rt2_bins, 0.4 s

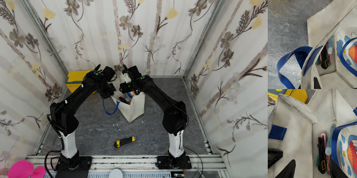R 421 7 223, 39 52 -76, 53 -80 -28, 59. L 378 98 202, 22 -14 -97, 44 -87 23, 12. Camera -126 -51 892, 63 -1 -78, -1 -100 1

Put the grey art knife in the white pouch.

0 123 119 164 125 114 134 105 128 128 128 128 128 128 255
